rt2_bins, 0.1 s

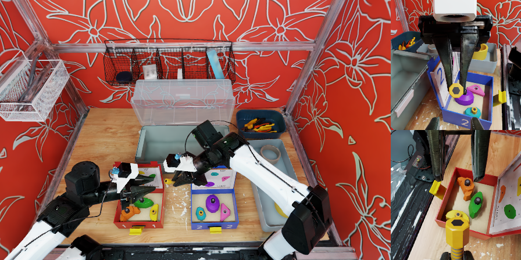R 187 10 242, -23 77 -60, 96 29 -1, 9. L 165 87 268, 29 -93 -23, -96 -30 0, 29. Camera -132 -56 877, 64 1 -76, 0 -100 -1

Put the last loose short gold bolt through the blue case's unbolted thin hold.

0 128 128 128 128 128 128 255 129 121 129 131 129 127 178
